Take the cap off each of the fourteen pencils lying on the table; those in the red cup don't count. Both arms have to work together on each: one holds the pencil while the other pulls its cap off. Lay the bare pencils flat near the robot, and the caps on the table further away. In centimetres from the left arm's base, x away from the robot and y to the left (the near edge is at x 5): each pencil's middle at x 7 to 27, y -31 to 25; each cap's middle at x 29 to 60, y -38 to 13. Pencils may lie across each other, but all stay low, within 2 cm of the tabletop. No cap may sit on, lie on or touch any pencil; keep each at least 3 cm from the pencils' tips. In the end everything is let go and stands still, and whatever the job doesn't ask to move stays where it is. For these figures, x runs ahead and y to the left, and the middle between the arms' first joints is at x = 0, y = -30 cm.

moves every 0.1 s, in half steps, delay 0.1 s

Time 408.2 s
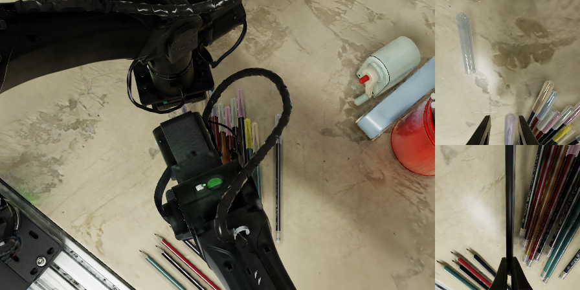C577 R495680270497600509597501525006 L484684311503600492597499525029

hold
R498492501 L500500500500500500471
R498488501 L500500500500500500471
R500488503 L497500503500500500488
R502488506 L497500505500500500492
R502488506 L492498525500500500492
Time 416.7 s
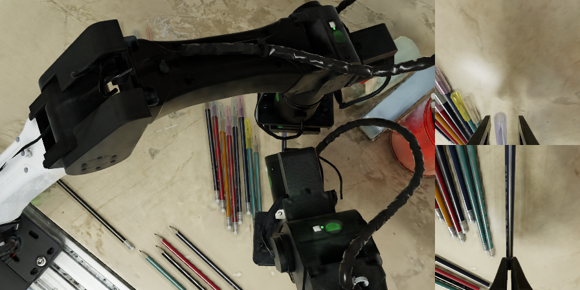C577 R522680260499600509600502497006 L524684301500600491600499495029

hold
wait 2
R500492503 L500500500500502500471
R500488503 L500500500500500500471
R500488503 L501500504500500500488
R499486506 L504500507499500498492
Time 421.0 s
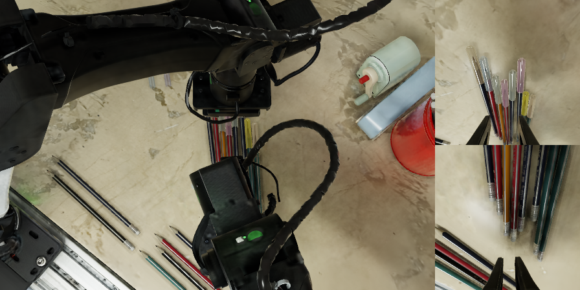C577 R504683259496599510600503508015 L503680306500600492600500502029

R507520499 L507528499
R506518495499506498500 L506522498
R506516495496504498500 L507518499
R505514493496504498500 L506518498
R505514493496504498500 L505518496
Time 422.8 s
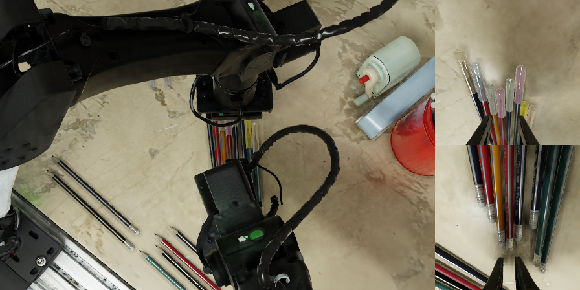C577 R506688258497600509600503505015 L504683306501600492600499504029

R495496541507500502500
R493492552507500502500
R494496546506500501500
R495500535
R495502519
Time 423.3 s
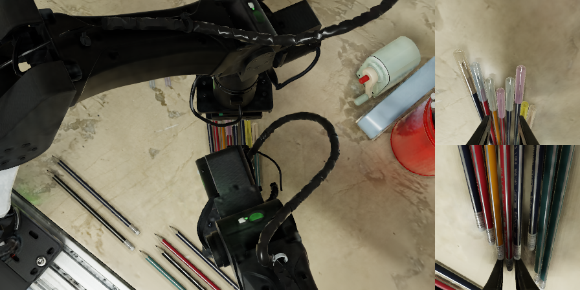C577 R505688264496599510600503503015 L504683306501600492600499504029

R497504513
R497504513503498500486
R497504513503498500486
R496484508503496500495
R497464503
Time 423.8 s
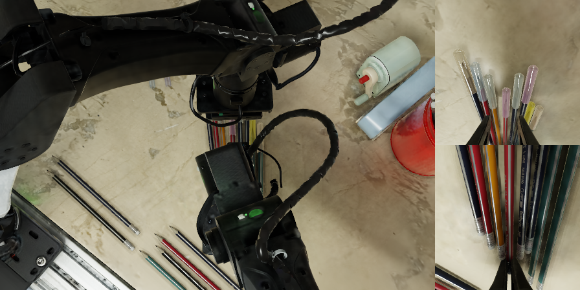C577 R505688264497599510600503503006 L504683306501600492600499504029

R499434496
R498406491500496500496
R498398488
R498400491
R501434492
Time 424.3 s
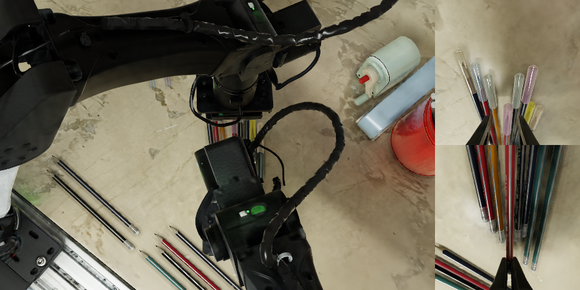C577 R506680263498600509600502503006 L504683306501600492600499504029

R500466497
R498494507
R497510515
R496510514
R496510511
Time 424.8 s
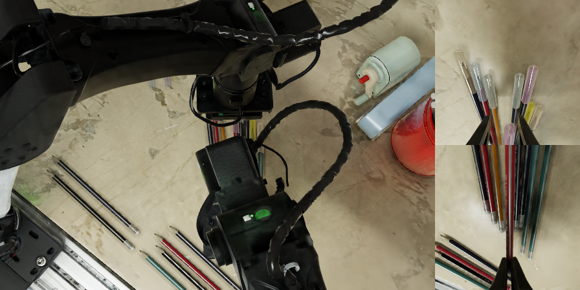C577 R506679263498600509600502503006 L504683306501600492600499504029

R497504505
R497500503
hold
hold
hold
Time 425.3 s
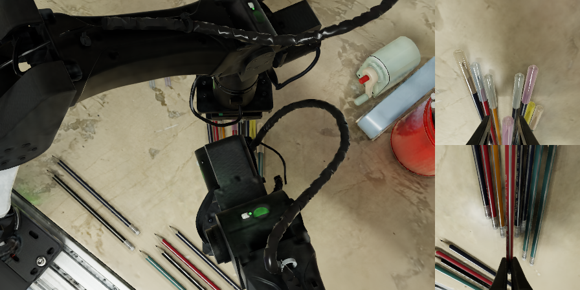C577 R506680264497599510600502503006 L504683306501600492600499504029

hold
hold
hold
hold
hold
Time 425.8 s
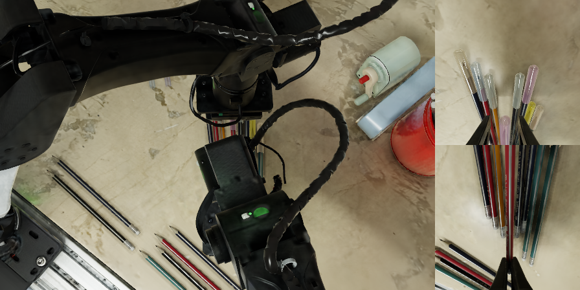C577 R506680264497599510600502505006 L504683306501600492600499504029

R500494500 L500500500500500500471
R500490500 L502500499500500500471
R500490500 L500500503500500500488
R500490503 L501500507500500500492
R500488503 L500498526500500500492
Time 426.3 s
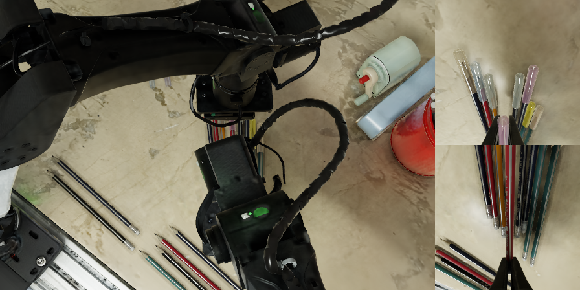C577 R505680264497600509600503505006 L504684306501600491600500504009

R500490503 L502496540500500500492
R500486500 L501494558
R501484494 L501490571
R491484495503496500496 L487490573
R482484497504490499495 L474488573502500499492
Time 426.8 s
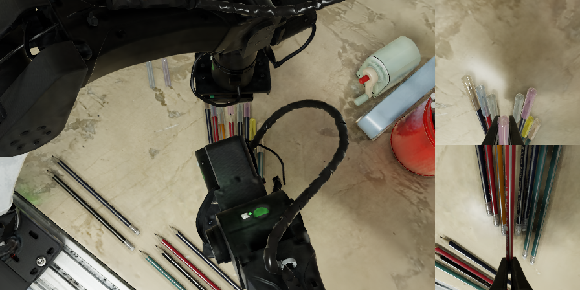C577 R505680263497600508600503505006 L503684315501600490600500505009

R452482501504468499495 L449488589502498499492
R421482505505448496495 L434486609503494497492
R389484513505426496495 L419488628505494496492
R376492516505416493495 L412488639505494496492
R381502509501412492495 L414490635505496496492
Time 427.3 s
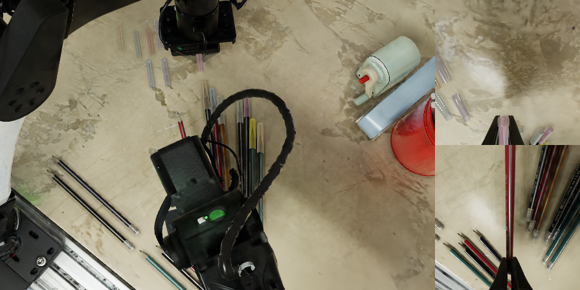C577 R486678265493599511591502542006 L485684339502599489599500516009

R389506506501412489495 L419492628506498498492
R414516506501426492495 L436500599504502499492
R434526502501438492495 L452506578504504499492
R467536498499462493495 L476514546503506500492
R486540499498478494495 L493518524506506501492
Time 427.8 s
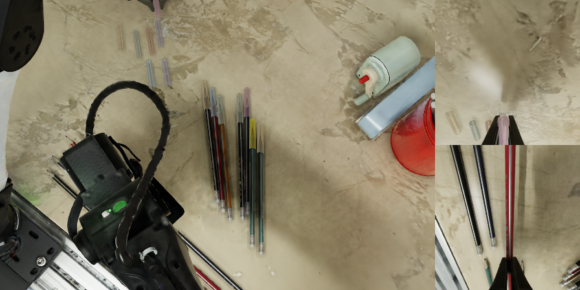C577 R471682266493599508568498573006 L472687355503599488598500520009

R494536502500490497495 L504514515507506499492
R495534504502494499495 L507512515509504498492
R497528503502496499514 L507510515507504499514
R498522501500498497510 L507508515507504499509
R499502498500498497507 L507486515507504499507
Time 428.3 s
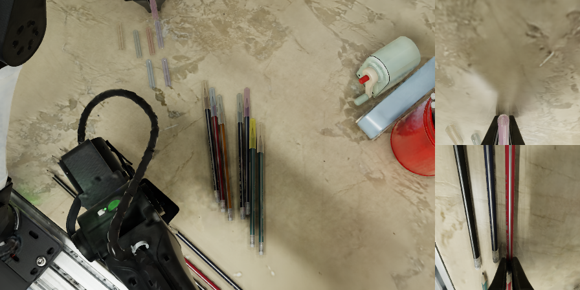C577 R471687266493599508565498576016 L472690355502599488598500519019

R500486497 L507464515507504499500
R505468496499504498500 L512436505507504499500
R509448498500508500500 L517412499509504498500
R533446496500526503500 L536420462509506498512
R556448496501544504500 L555430429509510498512
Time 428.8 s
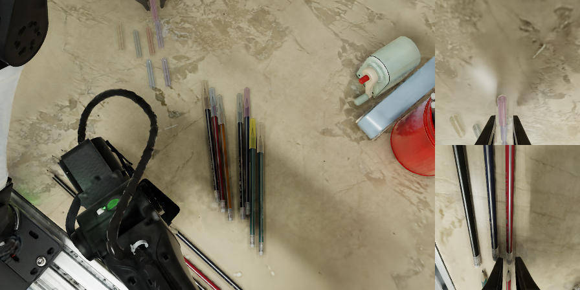C577 R472685266495600507565498576015 L474685353501599486598501517023

R583454491501564504500 L576440391510512497507
R602462492502580506500 L590454370510510497500
R605470492504588507500 L596466365512508495500
R601474494505590509500 L601472374512504493500
R585476500508582509500 L594474394512502490500
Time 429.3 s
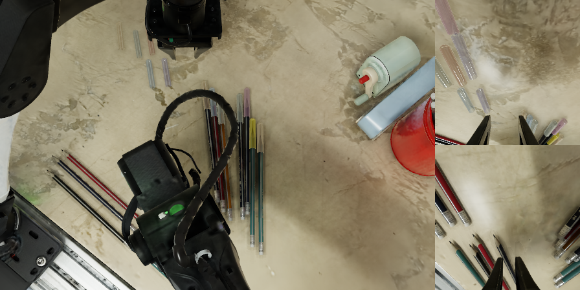C577 R494682261498600505594500535015 L491681321495599486600505502029

R573478504509574508500 L586476409513498487500
R546490509508554506500 L562486444511494488500
R529500513508538506500 L547494469510492487500
R510506515508522504500 L533498496510490487500
R504510515508514504500 L525504505508492488500
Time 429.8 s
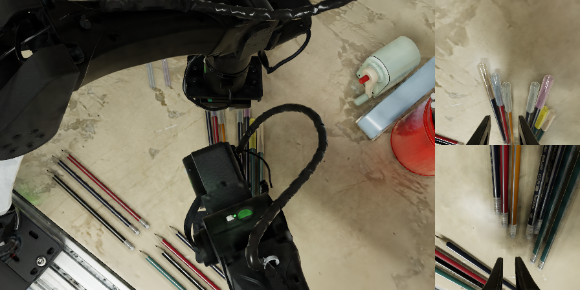C577 R503684261498600507600502509015 L499683309496599488600504501029

R500506513505508503500 L522500508508494488500
R500506510504506502500 L520496509507496489500
R501502507503506500500 L519492508505498491500
R503504503 L519488508505498491500
R503504500 L516488507506498492500
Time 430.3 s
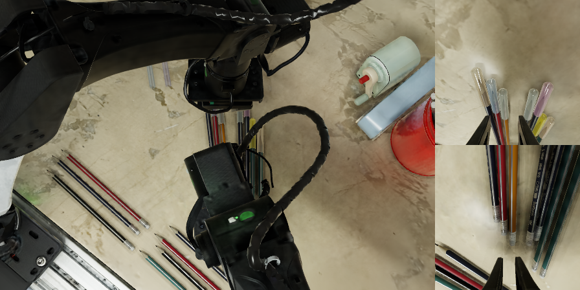C577 R503685263497600509600503508015 L500685310497599489600503503029

R503504500 L516488507506498492500
R504504499 L515488506505498493500
R504502499 L514488504505498493500
R504502499 L511488504503500495500
R502502499 L509488505503500495500
